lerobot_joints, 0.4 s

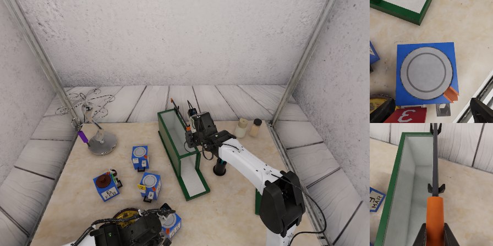R joints 29 111 97 -29 7 6, 485 -60 206, 71 26 -66, 34 -94 -1, 20. L joints -66 61 35 -30 -11 -16, 140 71 94, 40 -43 -81, -73 -68 0, 94. Camera -75 5 863, 69 -4 -72, -4 -100 2
{"right_j1.pos": 29.2, "right_j2.pos": 110.8, "right_j3.pos": 97.2, "right_j4.pos": -28.5, "right_j5.pos": 7.0, "right_j6.pos": 6.1, "right_grip.pos": 21, "left_j1.pos": -66.0, "left_j2.pos": 60.7, "left_j3.pos": 34.6, "left_j4.pos": -29.7, "left_j5.pos": -11.0, "left_j6.pos": -15.8, "left_grip.pos": 100}

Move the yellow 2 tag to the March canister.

{"right_j1.pos": 29.3, "right_j2.pos": 110.3, "right_j3.pos": 92.7, "right_j4.pos": -22.3, "right_j5.pos": 7.0, "right_j6.pos": 5.7, "right_grip.pos": 0, "left_j1.pos": -45.5, "left_j2.pos": 66.2, "left_j3.pos": 57.7, "left_j4.pos": -59.5, "left_j5.pos": 8.5, "left_j6.pos": 23.3, "left_grip.pos": 100}
